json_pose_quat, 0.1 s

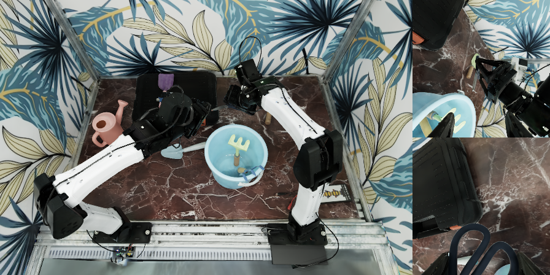R 430 -100 200, 45 23 -86, -23 -90 -37, 70. L 317 17 302, 71 -49 -51, 29 -46 84, 55. Camera -141 -10 940, 50 2 -87, 1 -100 -2
{"right": {"position": [0.430, -0.100, 0.200], "rotation": [0.157, -0.952, 0.154, -0.213], "gripper": 0.070}, "left": {"position": [0.317, 0.017, 0.302], "rotation": [0.410, 0.809, 0.318, 0.276], "gripper": 0.055}}

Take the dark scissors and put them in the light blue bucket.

{"right": {"position": [0.437, -0.098, 0.214], "rotation": [0.170, -0.945, 0.152, -0.235], "gripper": 0.054}, "left": {"gripper": 0.056}}
